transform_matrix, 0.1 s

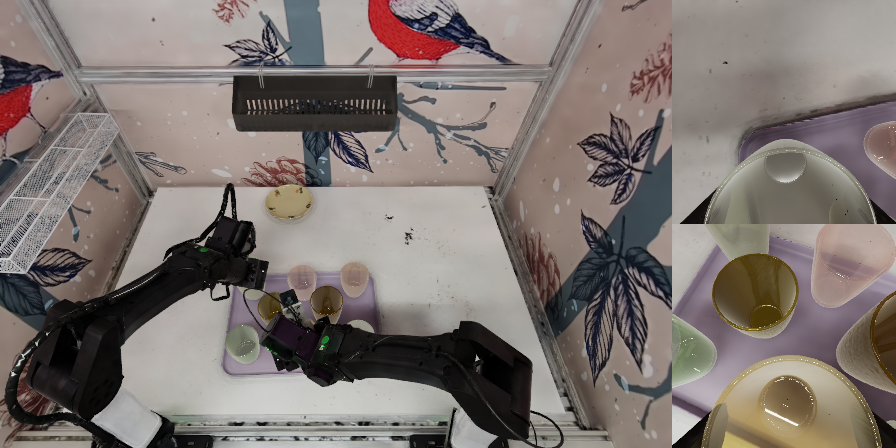R 213 30 93, 56 26 -79, 43 -91 0, 83. L 372 165 103, 46 -9 -88, -18 -98 0, 77. Camera -113 -54 881, 64 0 -77, 0 -100 0
right matrix: 0.712 0.425 0.558 0.213 0.333 -0.905 0.264 0.030 0.617 -0.002 -0.787 0.093; gripper: 0.083
left matrix: 0.867 -0.180 0.465 0.372 -0.156 -0.984 -0.088 0.165 0.473 0.004 -0.881 0.103; gripper: 0.077

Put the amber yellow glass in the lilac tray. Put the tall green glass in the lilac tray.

right matrix: 0.705 0.415 0.575 0.214 0.325 -0.910 0.258 0.026 0.630 0.005 -0.776 0.085; gripper: 0.045
left matrix: 0.865 -0.168 0.473 0.366 -0.149 -0.986 -0.077 0.166 0.479 -0.004 -0.878 0.101; gripper: 0.045
